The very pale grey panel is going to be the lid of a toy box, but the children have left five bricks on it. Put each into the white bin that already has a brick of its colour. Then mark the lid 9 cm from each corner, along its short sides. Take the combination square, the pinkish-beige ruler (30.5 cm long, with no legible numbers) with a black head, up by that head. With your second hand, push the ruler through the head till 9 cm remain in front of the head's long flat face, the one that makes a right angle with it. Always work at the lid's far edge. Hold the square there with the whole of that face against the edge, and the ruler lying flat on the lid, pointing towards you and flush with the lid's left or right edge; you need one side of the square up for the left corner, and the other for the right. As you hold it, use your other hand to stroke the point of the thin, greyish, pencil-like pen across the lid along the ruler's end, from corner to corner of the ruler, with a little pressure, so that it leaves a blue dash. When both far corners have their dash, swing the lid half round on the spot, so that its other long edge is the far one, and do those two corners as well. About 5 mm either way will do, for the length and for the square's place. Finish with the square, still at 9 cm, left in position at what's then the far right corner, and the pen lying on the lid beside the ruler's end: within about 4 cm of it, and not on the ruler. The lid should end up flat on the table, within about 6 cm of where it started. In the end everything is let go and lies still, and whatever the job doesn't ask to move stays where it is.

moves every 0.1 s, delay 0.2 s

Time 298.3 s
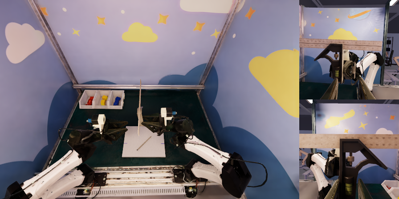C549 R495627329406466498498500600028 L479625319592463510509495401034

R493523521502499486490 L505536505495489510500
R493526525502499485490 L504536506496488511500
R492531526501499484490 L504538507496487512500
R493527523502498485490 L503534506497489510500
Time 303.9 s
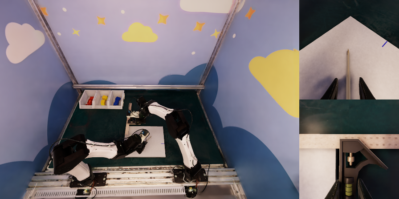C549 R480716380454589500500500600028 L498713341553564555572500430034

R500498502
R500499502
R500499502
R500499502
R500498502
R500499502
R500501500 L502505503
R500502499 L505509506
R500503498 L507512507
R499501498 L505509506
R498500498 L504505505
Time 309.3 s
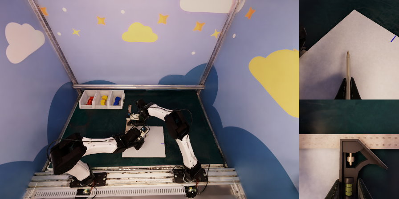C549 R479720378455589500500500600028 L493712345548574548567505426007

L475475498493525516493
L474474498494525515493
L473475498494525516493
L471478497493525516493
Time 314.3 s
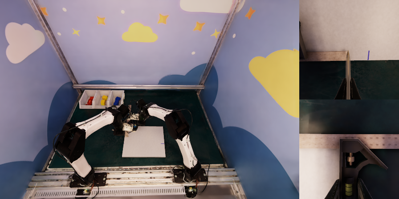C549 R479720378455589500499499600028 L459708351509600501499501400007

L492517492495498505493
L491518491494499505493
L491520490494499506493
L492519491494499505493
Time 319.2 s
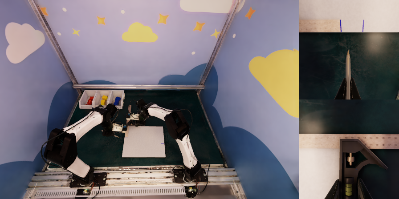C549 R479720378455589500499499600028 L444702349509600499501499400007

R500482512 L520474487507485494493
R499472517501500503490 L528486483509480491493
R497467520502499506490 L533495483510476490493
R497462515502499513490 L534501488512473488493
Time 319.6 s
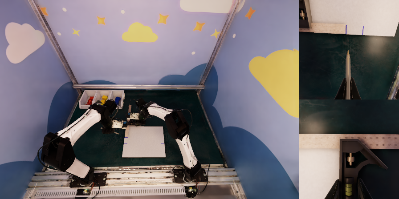C549 R480717378456590499499501600028 L447694347510599503507502400007

R497457508501499518490 L536501494514472487493
R495451500501499523490 L536499499515471487493
R492438497503498527490 L536497503517470486493
R488425497505498531490 L536497507517469486493
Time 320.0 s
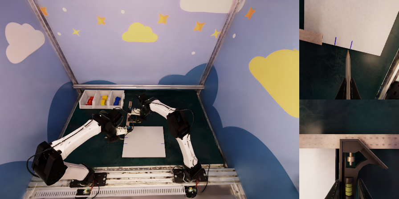C549 R481711381450587497500503600028 L456698337516598510526506404007

R484418500507498534490 L535497509518468485493
R485419498507499534490 L536495514518468485493
R487423496506499534490 L537493517518468484493
R489426493506498533490 L537492521519468483493
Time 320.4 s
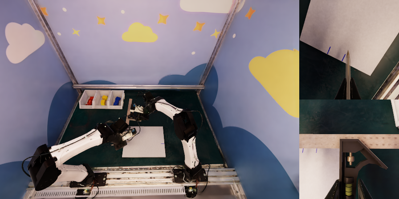C549 R482696378432573497500505600028 L466703332518595525550512414007

R490426492506498533490 L537494524518468483493
R491423490507498534490 L536497526518468484493
R492420488508498535490 L536496527518468483493
R494419486509497535490 L537494529518468482493
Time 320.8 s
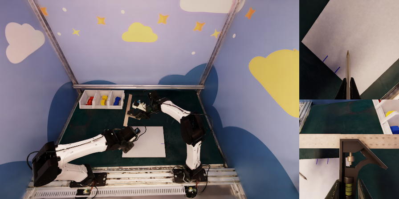C549 R482685374418557497502508600028 L475705334518590540570516431007

R495418485510497534490 L537492530519469482493
R497418483511496534490 L539489530519469481493
R499419481511497533490 L542485530520470480493
R501420478512497532490 L543482527521470479493
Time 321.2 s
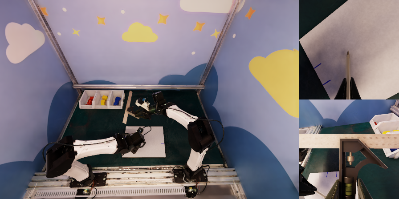C549 R482672369407537499503511599028 L483711338511585552586518452007

R503420476513498531490 L541483524521470480493
R505421474514498531490 L535484519519474482493
R506421472515499530490 L528483516517477484493
R508423470515500530490 L523483513516480485493
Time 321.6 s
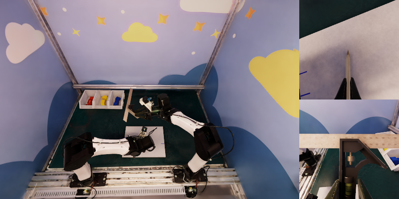C549 R483660362401516499501515599028 L493713342506577564596513475007

R508425467515501529490 L521483512515482487493
R510427465515502529490 L516488509513486490493
R512428465514503529490 L511492508511489492493
R514430465514505529490 L508494507509492494493
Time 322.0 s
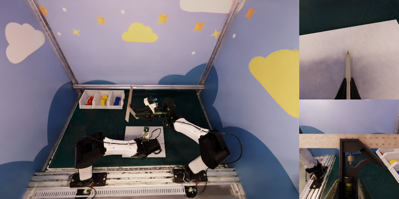C549 R485649352400498496496515599028 L499714343502571570599506490007

R516432467512507529490 L509495507509493494493
R518434468511509528490 L511495506509494494493
R519436470509510529490 L513495506509495493493
R517446483508511525490 L513491507509496493493
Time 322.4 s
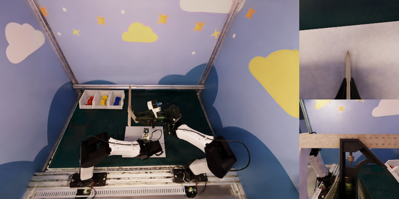C549 R486640341402485491490511599028 L498717343499570571600506495007

R517450486507512524490 L512490507509496493493
R517455491505513523490 L511490507508497494493
R517457490503513522490 L510492506508497495493
R516459494504512521490 L509492505507498496493
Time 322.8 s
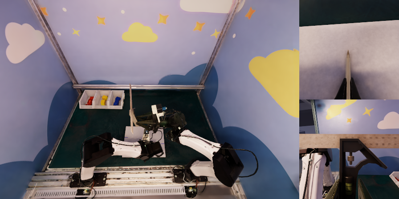C549 R488632330404474490488507599028 L499719344499569572600504498007

R516459497504512520490 L509493505507498496493
R516462500504512520490 L508494504506498496493
R515464499503512519490 L508494504506498496493
R515465499503512519490 L507495503506499496493
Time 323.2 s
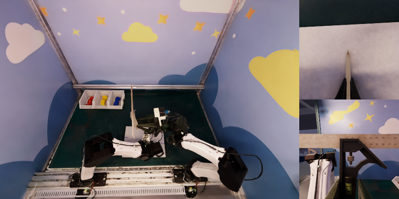C549 R489629325406469490488505599028 L500719344499568573600504498007

R516464500503512519490 L507495503505499497493
R516464501503512518490 L506496503505499497493
R516465502503512518490 L505496502505499498493
R516467502503511518490 L505497502505499498493
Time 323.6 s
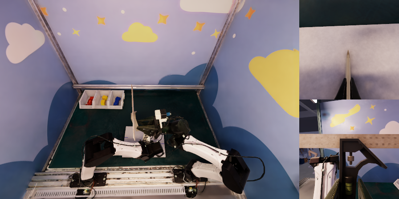C549 R490627322407465491488505599028 L500719344499567574600502499007

R514470505502511517490 L505497502505499498493
R513472508502511516490 L505497502505499498493
R514471509502511516490 L504497502504499498493
R514471509503511516490 L504497501504499498493
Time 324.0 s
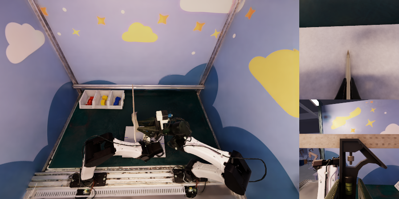C549 R491626320407464491488505599028 L500719345500567574600502499007

R514471508503511516490 L504497501504499498493
R514471508503511515490 L503496501503499499493
R513472507503510515490 L502496501
R513474506503509514490 L500496502
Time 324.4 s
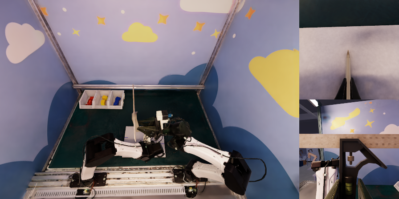C549 R491625321408462493490505599028 L501720344500565576600501499007

R512477504503508512490 L500496502
R510481503503506510490 L501496502
R507486502502504507490 L501497502
R504492501502502504490 L501497501
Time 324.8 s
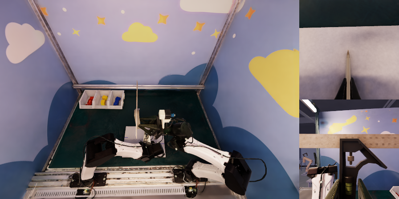C549 R493620322411455498496503600028 L501720345500565576600501499007

R501498501 L501497501
L501498501
R498502501 L501498501
R498503501
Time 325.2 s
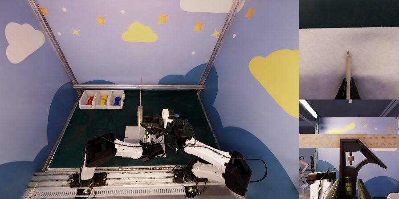C549 R494618322413451499498501600028 L501719345500564577600501500007

R498503501
R498503501
R498503501
R498503501
R498503501
R498502501
R498502500
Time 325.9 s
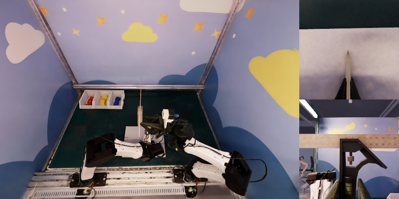C549 R494618322413451499498501600028 L502719345500564577600501500007

R498501500
hold
hold
hold
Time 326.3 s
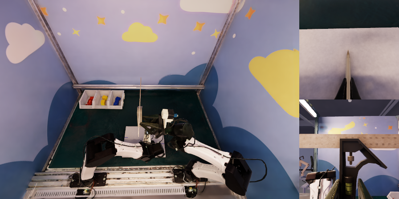C549 R494618323413452499498502600028 L501719345500564577600501500007

hold
hold
R501498499
R501498499
R501498499
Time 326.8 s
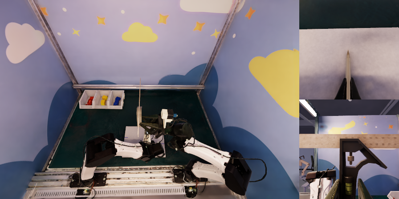C549 R494619323412452499497502600028 L501719345500564577600501500007

R501498499 L500500499500500499529
R501498500 L500500500500500500529
R501498500 L500500500500500500522
R501498499
R501498499
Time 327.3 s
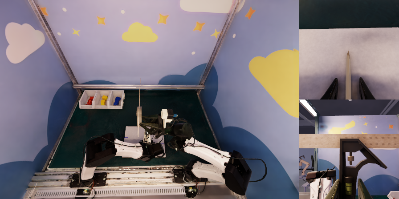C549 R494619323412452499497502600028 L502719345500564577600501500035

R501498499
R501498500
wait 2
L499487500
L499475500
L487468499
L477463499
L466465499
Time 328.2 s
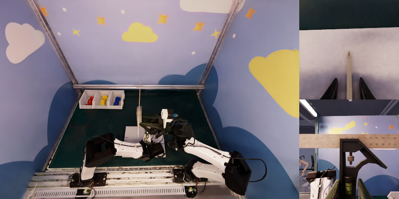C549 R494619323412452499497502600028 L501717345499565576600502500035

L458474499500501501500
L463475505501504501500
L470473509503507499500
L486467515505512495516
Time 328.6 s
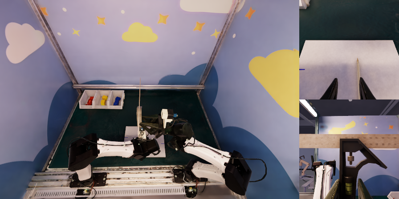C549 R494619323412452498497502600028 L491704345501563578600499500035

L498464518507515492516
L506462519508518490509
L510460518510520489500
L511458516511522488500
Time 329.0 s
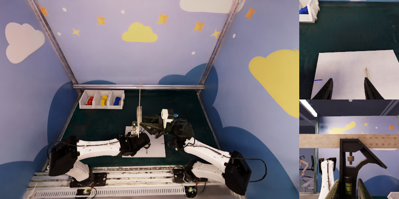C549 R494618322412452498497501600028 L485694349509558581600495493050

L512454515512523487500
L513451512513524486500
L514449510514525486500
L514448505515526485500
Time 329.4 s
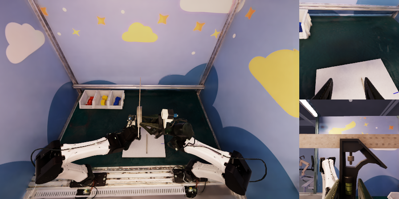C549 R494618322413452498497501600028 L484681356528547584596486476051

L513446502516527484500
L512445496517528484500
L512443493518528483500
L511442487519528483500
